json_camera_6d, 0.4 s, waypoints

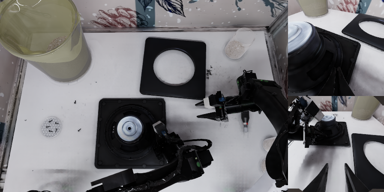R 206 54 769, -87 20 45, -6 -95 32, 41. L 52 139 800, -40 -53 75, 87 -47 14, 7. Camera 848, -1 -31 -95
{"right": {"position": [0.206, 0.054, 0.769], "rotation": [-0.489, -0.250, -0.836, -0.055, -0.947, 0.316], "gripper": 0.041}, "left": {"position": [0.052, 0.139, 0.800], "rotation": [-0.278, -0.710, -0.647, 0.873, -0.468, 0.140], "gripper": 0.007}}

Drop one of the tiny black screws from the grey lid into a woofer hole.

{"right": {"position": [0.206, 0.054, 0.769], "rotation": [-0.488, -0.251, -0.836, -0.055, -0.947, 0.316], "gripper": 0.040}, "left": {"position": [0.052, 0.140, 0.802], "rotation": [-0.270, -0.711, -0.650, 0.873, -0.465, 0.145], "gripper": 0.000}}
